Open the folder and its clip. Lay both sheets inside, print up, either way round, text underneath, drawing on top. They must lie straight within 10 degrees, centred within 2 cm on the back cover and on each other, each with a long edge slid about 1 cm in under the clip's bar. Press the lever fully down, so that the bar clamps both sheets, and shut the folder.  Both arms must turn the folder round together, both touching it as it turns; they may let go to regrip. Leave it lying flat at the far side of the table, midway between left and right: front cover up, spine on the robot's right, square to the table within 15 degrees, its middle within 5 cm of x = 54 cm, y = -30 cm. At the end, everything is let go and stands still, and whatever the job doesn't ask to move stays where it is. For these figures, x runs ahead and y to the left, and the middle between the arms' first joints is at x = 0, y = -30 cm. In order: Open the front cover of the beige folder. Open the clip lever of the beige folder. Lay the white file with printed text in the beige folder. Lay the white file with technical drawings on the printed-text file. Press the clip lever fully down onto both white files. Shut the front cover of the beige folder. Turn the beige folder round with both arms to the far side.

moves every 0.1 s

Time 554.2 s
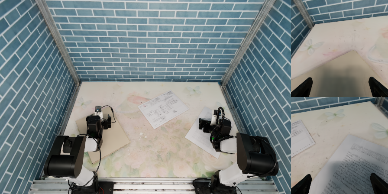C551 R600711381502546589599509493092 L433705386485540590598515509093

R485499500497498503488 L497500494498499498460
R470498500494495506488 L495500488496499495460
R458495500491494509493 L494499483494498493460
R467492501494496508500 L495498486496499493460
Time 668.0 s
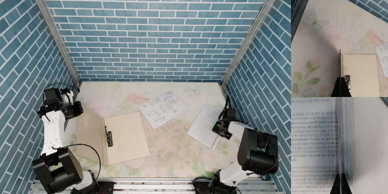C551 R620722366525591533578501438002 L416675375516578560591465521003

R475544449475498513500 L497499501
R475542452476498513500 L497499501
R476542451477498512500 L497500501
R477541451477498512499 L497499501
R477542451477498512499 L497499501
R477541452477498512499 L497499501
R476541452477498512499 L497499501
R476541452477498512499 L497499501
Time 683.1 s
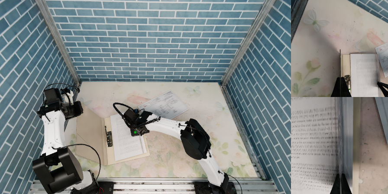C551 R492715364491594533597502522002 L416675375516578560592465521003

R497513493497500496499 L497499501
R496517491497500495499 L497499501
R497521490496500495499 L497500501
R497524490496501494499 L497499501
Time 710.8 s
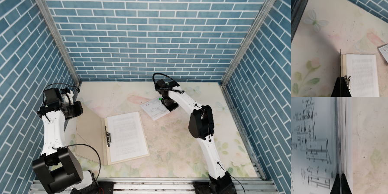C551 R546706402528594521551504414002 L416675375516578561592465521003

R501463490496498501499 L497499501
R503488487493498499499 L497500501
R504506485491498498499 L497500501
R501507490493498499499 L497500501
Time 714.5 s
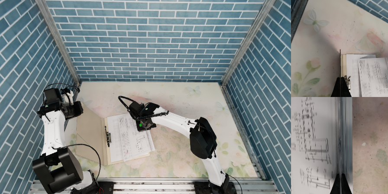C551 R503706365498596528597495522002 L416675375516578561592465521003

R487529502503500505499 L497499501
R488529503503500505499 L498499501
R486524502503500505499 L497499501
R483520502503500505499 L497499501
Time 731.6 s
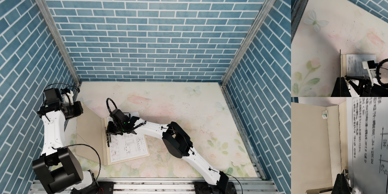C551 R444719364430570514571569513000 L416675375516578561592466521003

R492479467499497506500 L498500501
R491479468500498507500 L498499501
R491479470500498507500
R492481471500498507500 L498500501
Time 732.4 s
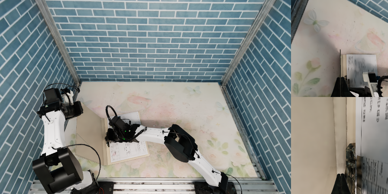C551 R444717352428567515569571515000 L416675375516578561592466521003

R501500475499497499500
R505505479499499497500
R508507479498499495500
R509508478498499494500
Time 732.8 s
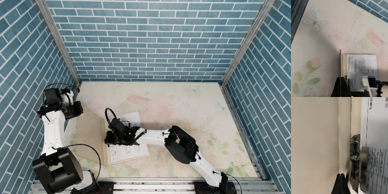C551 R444717350427567516569571516000 L416675375516578561592466521003

R510509477498499494500
R511510476497498494500
R509510477497498494500
R508511478496497494500
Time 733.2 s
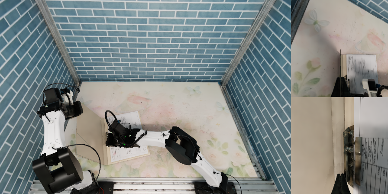C551 R446719346430570516571568516000 L416675376515578561591466522003

R507509481497498495500
R506507486498499497500
R508509489498499497500
R508508491498499497500
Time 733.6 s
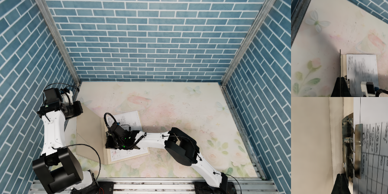C551 R446720344430570515571568517000 L416675376514578561591466523003

R508508491498500496500
R508508491498500496500
R508508491498500496500
R508508492498500496500
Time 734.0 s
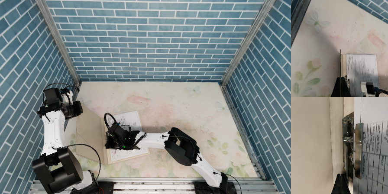C551 R446720344430570515571568518000 L416675376514578561591466523003

R508507492497500495500
R508507493497500495500
R507507495498500496500
R507507497498500496500
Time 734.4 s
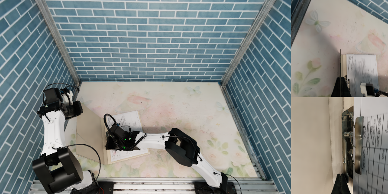C551 R446720342430570514572567517000 L416675376514578561591466523003

R506506498498500497500
R505506499499500497500
R505506499
R504506499
R503505500
R503505500
R503505500
R503505500
R503505500
R503505500
R502505499
R502505499
R502504499
R501499500500500499540
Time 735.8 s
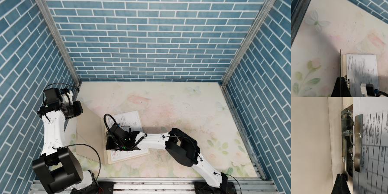C551 R446719342430570514572568517006 L416675376514578561591465523003

R500493500500500499540
R503490500500501498540
R504493500500501497540 L500498499
R509483502499503502535 L500498499
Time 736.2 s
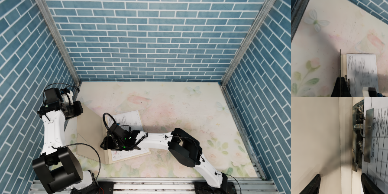C551 R447715340431571512572567517070 L416675376515578561591464523003

R513472502498504507517 L500498499
R519466503496505512500 L500499499
R518455505495506518500 L500498499
R510446507497506523500
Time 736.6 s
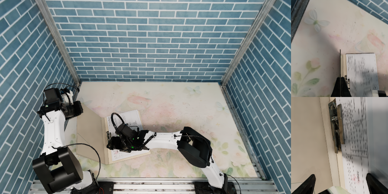C551 R460714338434574511575566508079 L416675376515578561591465523003

R502433507498506528500 L501498499
R495421508500506532500 L502498499500501502499
R483422510503503532500 L502498499
R473428512506502529500 L502498499
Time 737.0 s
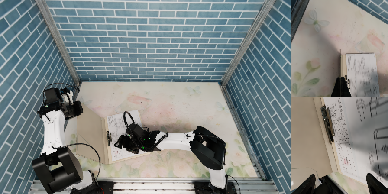C551 R469708337429570511570571499079 L416675376515578561591465523003

R474429512506501529500 L502498499
R480424508504502529500 L510497502499501506499
R481426508505501527500 L510496502499501506499
R475427511507501526500 L508497501499501505499
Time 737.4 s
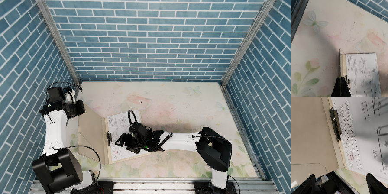C551 R470703337425565512565576495079 L418675377513579560592468521003

R475422510506501528500 L510498502498499506499
R477432509506501525500 L508498501498499505499
R479428508506501525500 L510498502498499506499
R477417508506501526500 L516498503497499509499
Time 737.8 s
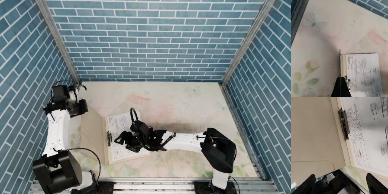C551 R470697336422561513561579492079 L421674377509580559594474521003

R477423508507501525500 L514499503497498508499
R477431508507500523500 L509500501498498505499
R476424506507500524500 L512500502497497507499
R476428506507500523500 L510501501497497506499
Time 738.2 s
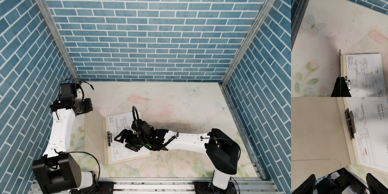C551 R470693336420559514558581490079 L426673379504581558597482519003

R476429507507500522500 L507502500498497505499
R477432509508499522500 L500503499498496501499
R477429508508500522500 L505503500498496502499
R478432507508500522500 L504503500498496502499
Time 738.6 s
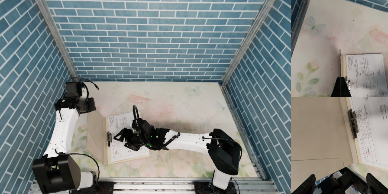C551 R469690337419557514556582489079 L429672379500581558597487519003

R477417505507500524500 L513502502496496507499
R477418506508500524500 L510503501497496505499
R477422506508500523500 L506503500497496504499
R478432506508499522500 L500504498497495500499
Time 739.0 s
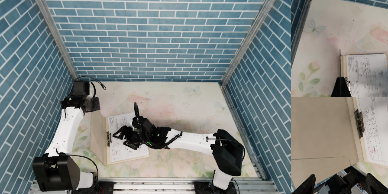C551 R469684337417554515553584488079 L432672380494582557598494518003

R478425503507500522500 L511504501496495504499
R478426503507500522500 L510504501496495504499
R478427503508499522500 L508504500497495502499
R479424502508499523500 L508504499497494500499
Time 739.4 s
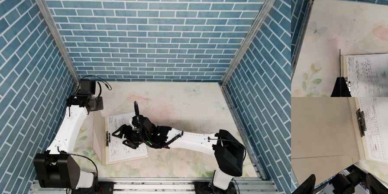C551 R468682337417553515552584487079 L434671381488582557599503517003

R480429503508499522500 L507504498497494498499
R480431503508499521500 L505504498497494498499
R480433503508499521500 L516504500496495503499
R480434502508499521500 L526505502495495508499
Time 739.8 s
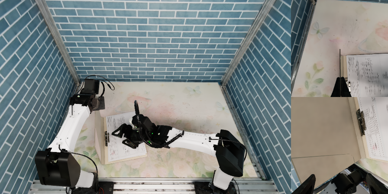C551 R468680337417553515551585486079 L437671382482581555598511517003

R480435502509499521500 L528505502495495508499
R480435503509499521500 L525505501496494506499
R482439504509499520500 L521505499497493503499
R485452505508499517500 L520505499497493502499
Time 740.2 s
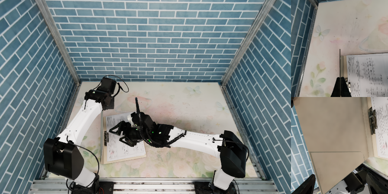C551 R466670337412545516544589489079 L444673384469579553595527515003

R488468504506499513500 L517504498498493501499
R491482503504499509500 L514504497498493499499
R493488503503500507500 L513503497499494498499
R494491502502500505500 L512503497499494498499
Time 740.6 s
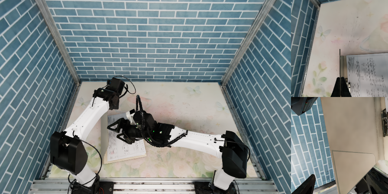C551 R464665338409538518537592492079 L448674385462577551593534516003

R496495501502500503500 L513503497499495498499
R497499501 L513502497499495498499
R498502501 L512502497499495497499
R499504501 L509501497499495495499
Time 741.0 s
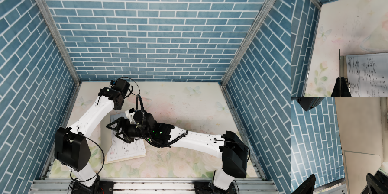C551 R463663338408535518534594494079 L450675385458576550590540516003

R500505501 L507500496500495494499
R500505501 L506499495500495493499
R500505500 L506499496501496492499
R500505500 L507499497501496492499
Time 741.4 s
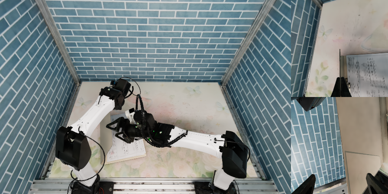C551 R463663338408535518534594494079 L450675385456576549590541517003

R500505500 L507499497501496492499
R500505500 L508499497501497492499
R500505500 L508499499501498493499
R500504500 L507500500501499494499
